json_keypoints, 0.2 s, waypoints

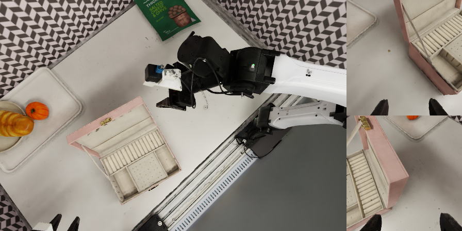R 292 -67 245, 45 60 -66, 77 -64 -6, 60. L 208 346 197, 50 -60 -62, -76 -65 1, 43. Camera 155 17 752, 13 -13 -98, -67 -74 1
{"right": {"points": [238.7, -138.8, 324.2, 261.8, -41.2, 247.3, 323.0, -91.9, 242.5]}, "left": {"points": [147.7, 417.9, 271.0, 184.0, 325.4, 196.7, 232.2, 366.2, 196.3]}}

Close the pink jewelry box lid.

{"right": {"points": [243.0, -124.6, 326.8, 257.4, -22.7, 253.3, 324.8, -65.8, 250.3]}, "left": {"points": [147.9, 418.1, 270.9, 183.9, 325.6, 196.4, 232.7, 366.8, 196.2]}}
